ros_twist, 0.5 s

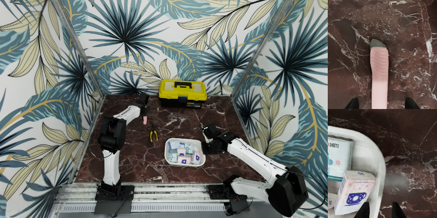R 202 -210 97, 19 5 -98, 7 -100 -3, 25. L 504 181 75, 54 -2 -84, 4 -100 5, 52. Camera -109 59 880, 63 -2 -78, -1 -100 2

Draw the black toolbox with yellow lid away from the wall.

right_twist: {linear: {x: 0.232, y: -0.003, z: 0.101}, angular: {x: -0.80, y: -0.96, z: 0.85}}
right_gripper: {position: 0.090}
left_twist: {linear: {x: 0.018, y: -0.068, z: 0.079}, angular: {x: -0.72, y: -0.18, z: 0.11}}
left_gripper: {position: 0.090}
